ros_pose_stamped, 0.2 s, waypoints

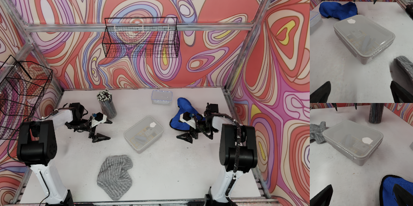R 356 -199 105, 19 86 -47, 98 -21 1, 90. L 359 173 104, 3 -88 -47, -100 -3 0, 89. Camera -120 -67 905, 63 0 -77, -2 -100 -1
right_pose: {position: {x: 0.3563, y: -0.1987, z: 0.1055}, orientation: {x: -0.666, y: -0.540, z: -0.403, w: 0.322}}
right_gripper: {position: 0.0896}
left_pose: {position: {x: 0.3588, y: 0.1732, z: 0.1040}, orientation: {x: 0.616, y: -0.598, z: 0.368, w: 0.358}}
left_gripper: {position: 0.0888}

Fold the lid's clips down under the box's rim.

finished: true
